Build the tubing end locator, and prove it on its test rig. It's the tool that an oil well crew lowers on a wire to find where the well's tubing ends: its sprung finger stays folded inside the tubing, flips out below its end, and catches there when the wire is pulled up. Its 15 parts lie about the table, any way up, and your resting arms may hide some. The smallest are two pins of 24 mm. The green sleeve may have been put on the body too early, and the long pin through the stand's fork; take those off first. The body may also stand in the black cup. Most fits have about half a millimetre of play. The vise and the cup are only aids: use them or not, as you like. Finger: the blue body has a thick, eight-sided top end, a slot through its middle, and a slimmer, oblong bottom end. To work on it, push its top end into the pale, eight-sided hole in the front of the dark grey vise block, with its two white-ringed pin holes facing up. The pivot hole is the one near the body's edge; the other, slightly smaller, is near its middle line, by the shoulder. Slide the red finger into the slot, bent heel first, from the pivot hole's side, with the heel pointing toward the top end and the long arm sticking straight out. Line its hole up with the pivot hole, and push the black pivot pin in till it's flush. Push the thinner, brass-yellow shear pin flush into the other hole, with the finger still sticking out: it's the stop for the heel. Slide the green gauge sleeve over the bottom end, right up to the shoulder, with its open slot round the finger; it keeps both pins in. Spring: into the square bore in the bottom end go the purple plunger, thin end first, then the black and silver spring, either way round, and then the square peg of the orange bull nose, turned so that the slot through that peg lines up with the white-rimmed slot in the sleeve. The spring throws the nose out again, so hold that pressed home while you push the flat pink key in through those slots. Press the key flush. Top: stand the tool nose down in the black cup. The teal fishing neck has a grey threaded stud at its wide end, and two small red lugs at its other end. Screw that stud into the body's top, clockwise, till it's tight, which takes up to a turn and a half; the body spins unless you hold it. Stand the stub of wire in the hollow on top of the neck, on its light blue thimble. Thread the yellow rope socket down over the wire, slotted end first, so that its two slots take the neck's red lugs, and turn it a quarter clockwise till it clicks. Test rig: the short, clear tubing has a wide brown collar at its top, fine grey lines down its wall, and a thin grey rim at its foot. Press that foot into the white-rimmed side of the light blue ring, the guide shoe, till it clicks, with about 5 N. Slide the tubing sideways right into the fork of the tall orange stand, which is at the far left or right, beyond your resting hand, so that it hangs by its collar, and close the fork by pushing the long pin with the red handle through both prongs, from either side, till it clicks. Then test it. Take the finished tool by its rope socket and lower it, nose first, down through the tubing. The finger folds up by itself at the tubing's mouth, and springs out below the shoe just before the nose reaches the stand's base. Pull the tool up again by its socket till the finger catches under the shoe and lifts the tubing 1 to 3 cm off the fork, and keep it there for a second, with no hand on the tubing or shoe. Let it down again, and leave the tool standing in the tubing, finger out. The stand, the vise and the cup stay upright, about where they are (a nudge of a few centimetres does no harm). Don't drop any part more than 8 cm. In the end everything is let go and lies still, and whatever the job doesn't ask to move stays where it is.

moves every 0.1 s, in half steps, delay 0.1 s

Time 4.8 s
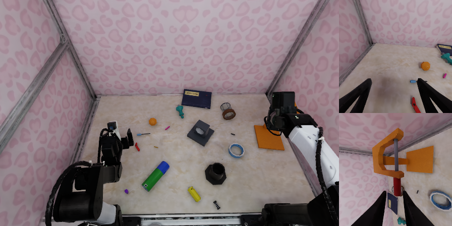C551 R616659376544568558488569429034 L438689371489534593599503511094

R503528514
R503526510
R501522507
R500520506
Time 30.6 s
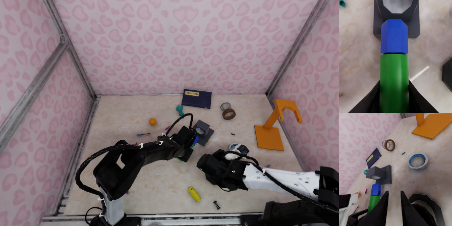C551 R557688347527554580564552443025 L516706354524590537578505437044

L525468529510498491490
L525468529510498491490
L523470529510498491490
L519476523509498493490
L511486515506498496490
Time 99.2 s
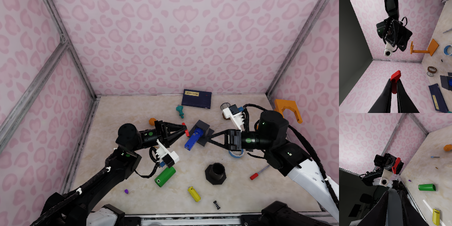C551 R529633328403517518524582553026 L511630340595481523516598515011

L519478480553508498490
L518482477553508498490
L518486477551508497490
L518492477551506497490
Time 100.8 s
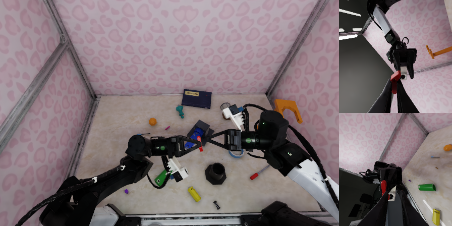C551 R529633328403517518524582553026 L522629325595469495527573562011

L507542516485490505490
L504538517485490505490
L503536519485490505490
L503536519485490505490
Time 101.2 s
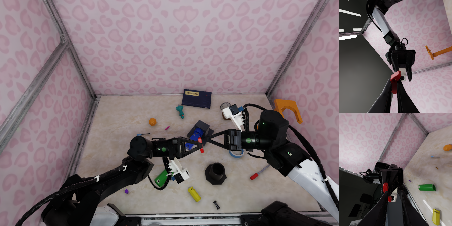C551 R529633328403517518524582553026 L522630324595469495527573563011

L503538519484490507490
L504538517484490507490
L505534515485492505490
L504522512490494504490
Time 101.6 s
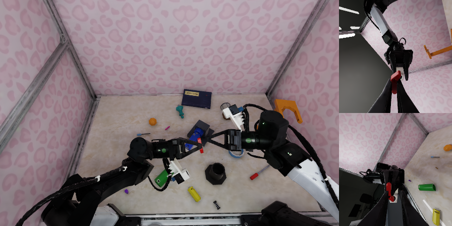C551 R529633328403517518524582553026 L522632325595469499525575561011

L503514510492498503490
L500504504
hold
hold
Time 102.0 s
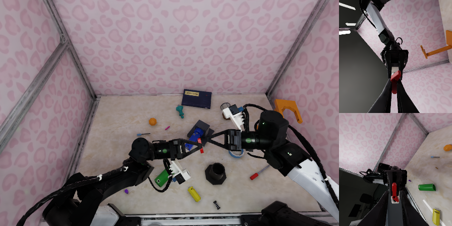C551 R529633328403517518524582553026 L523635326596471502523577559011

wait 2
R489502500500498500500
R480504501
R474506505499498502500
R483502510 L500498496
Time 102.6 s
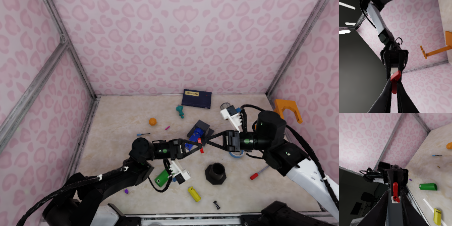C551 R527634326403517514523582553026 L523635326596471502523578558011

R486498514 L500498496
R486494514503506503500 L500498496
R484492513503504503500
R485494516501506503500
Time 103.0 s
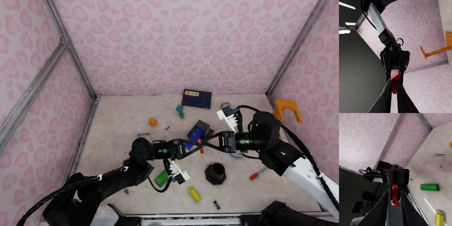C551 R524635326402517513522582553026 L523635326596471501523578558011

R485494516501506503500
R486492514503506503500
R490490513503506503500
R494488515503506503500
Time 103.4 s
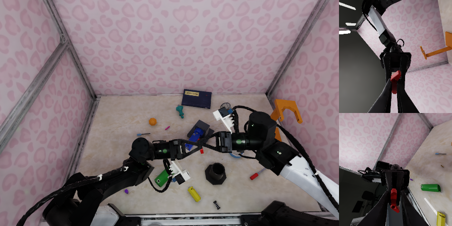C551 R522636326402518512522582552026 L523635326596471501523578558011

R498488514503506503500
R499488513503506503500
R499488513503506503500
R499488513503506503500
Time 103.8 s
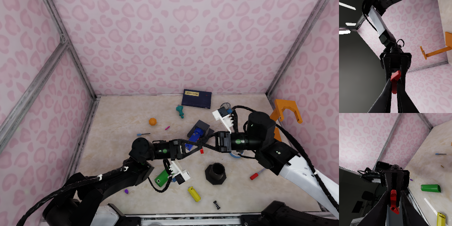C551 R522636327402518513522582552026 L523635326596471501523578558011

R498488510503506503500
R500490506
R498492504
R500496500
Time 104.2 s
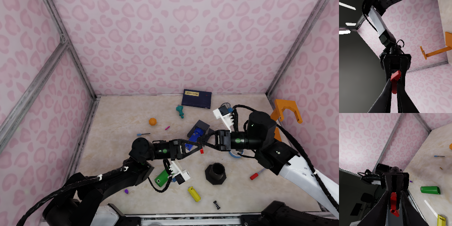C551 R521635328403517516523582552026 L523635326596471501523578558011

hold
hold
hold
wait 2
R501498498500498500474
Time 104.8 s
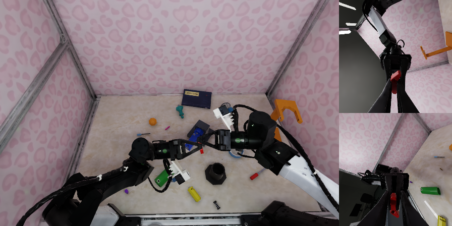C551 R521634329403516516522582553026 L523635326596471501523578558011

R501498498500498500474
R501500498500498500491
R500500500500500500491
R500500500500500500491
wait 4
L500498500500498500514
L500498500500498500514
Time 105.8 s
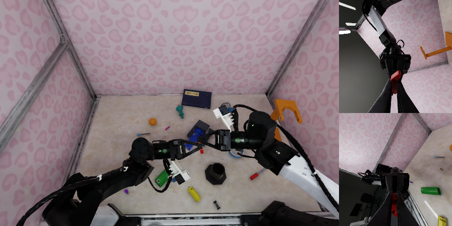C551 R521634328403516516522582553010 L523635326596471501523578558012

L499498502500498500512
L500502504
L502506505
L502506505
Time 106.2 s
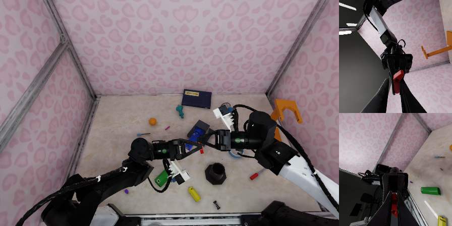C551 R521634328403516516522582553010 L522634326596471501523577559024

L502506505
L502506505
L502506505
L501504503
